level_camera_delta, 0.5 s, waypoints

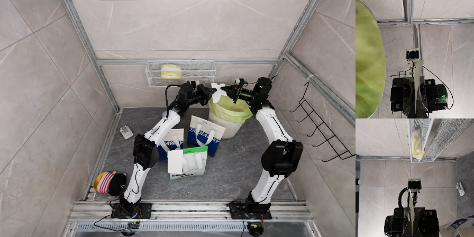R 241 484 625, -89 1 46, 2 100 1, 1. L 192 487 614, 90 -6 43, -5 -100 -3, 0. Camera 887, 0 76 65, 100 1 0

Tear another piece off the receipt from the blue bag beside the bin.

R502502501499506500499 L501508501497500502499
